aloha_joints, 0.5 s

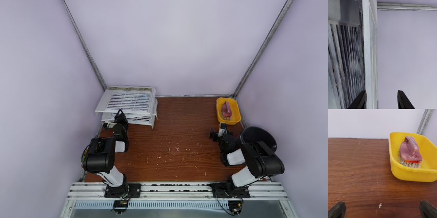R joints 5 91 10 67 12 -2, 354 -311 89, 95 -13 -27, -11 -99 9, 93. L joints 3 95 26 73 -12 -91, 426 356 190, 97 24 5, -6 1 100, 42. Camera -112 53 891, 63 2 -78, 0 -100 -2
[0.054, 1.659, 0.462, 1.267, -0.212, -1.584, 0.45, 0.081, 1.591, 0.169, 1.172, 0.205, -0.040, 1.00]

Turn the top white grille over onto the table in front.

[0.038, 1.770, 0.564, 1.241, -0.230, -1.583, 0.45, 0.081, 1.591, 0.169, 1.172, 0.205, -0.040, 1.00]
